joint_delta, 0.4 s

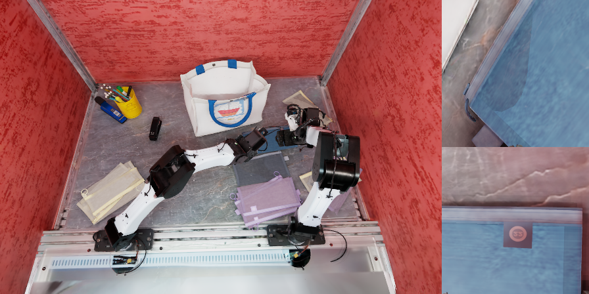R joints -11 107 56 -13 -18 -15, 404 -336 23, 47 20 -86, 19 -97 -12, 86. L joints -58 143 109 -23 -26 3, 378 -153 14, 63 -17 -76, -65 -65 -39, 2. Camera -115 -40 934, 47 -1 -88, -3 -100 -1

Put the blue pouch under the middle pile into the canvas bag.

R408462504471202574466 L500501499498514500499
